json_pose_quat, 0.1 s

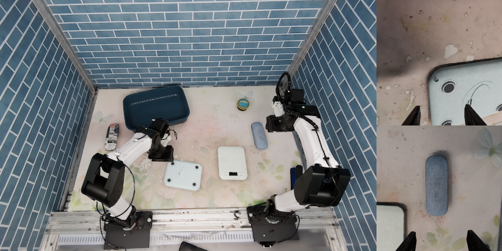R 340 -347 183, 34 0 -94, 0 -100 0, 51. L 255 139 60, -4 -27 -96, -19 -94 28, 44. Camera -112 43 980, 51 -1 -86, -4 -100 -1
{"right": {"position": [0.340, -0.347, 0.183], "rotation": [0.001, 0.985, 0.000, 0.173], "gripper": 0.051}, "left": {"position": [0.255, 0.139, 0.060], "rotation": [0.140, 0.985, -0.098, -0.007], "gripper": 0.044}}

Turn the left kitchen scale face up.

{"right": {"rotation": [0.001, 0.985, 0.000, 0.174], "gripper": 0.052}, "left": {"position": [0.253, 0.139, 0.054], "rotation": [0.134, 0.986, -0.097, -0.017], "gripper": 0.043}}
